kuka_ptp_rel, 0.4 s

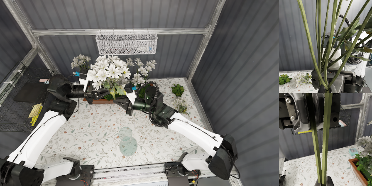R joints 43 75 63 8 -31 0, 239 53 373, 24 97 -6, 97 -24 -6, 4. L joints -17 70 68 18 74 -15, 239 70 452, -1 -100 7, -100 2 1, 5. Camera -123 -39 880, 63 -3 -78, -3 -100 2

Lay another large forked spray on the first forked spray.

R: PTP_REL {A1 -0.22, A2 -1.06, A3 -0.39, A4 -0.92, A5 0.32, A6 0.09}
R: GRIP(3.0)
L: PTP_REL {A1 0.76, A2 -0.93, A3 -0.28, A4 -1.49, A5 -0.36, A6 0.86}
L: GRIP(34.1)
